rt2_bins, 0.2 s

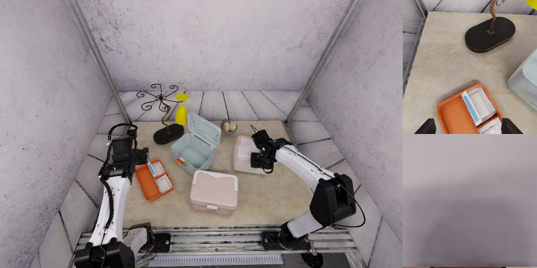R 318 -224 135, 24 -4 -97, -16 -99 0, 43. L 329 349 245, 75 5 -65, 7 -100 0, 59. Camera -121 75 900, 65 -2 -76, -2 -100 1

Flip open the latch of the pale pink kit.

0 127 128 129 125 103 128 144 128 128 128 128 128 128 88
